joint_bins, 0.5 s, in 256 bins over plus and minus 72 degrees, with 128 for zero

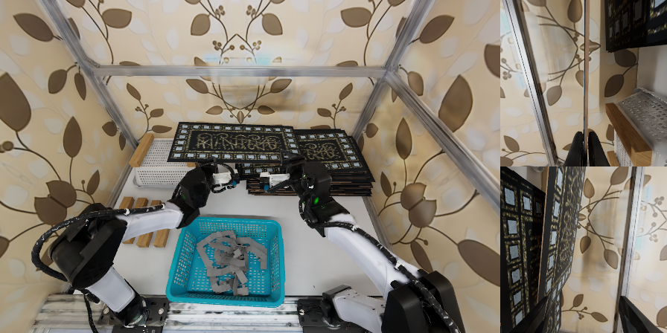R joints 19 73 46 16 -1 -91, 399 -163 276, 92 34 -19, 18 6 98, 64. L joints -34 100 51 42 -29 93, 449 88 222, 99 -12 -10, -9 10 -99, 4. Camera -56 -58 798, 64 1 -77, 1 -100 -1

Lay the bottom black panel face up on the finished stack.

128 128 128 128 128 128 179 128 128 128 128 128 128 0
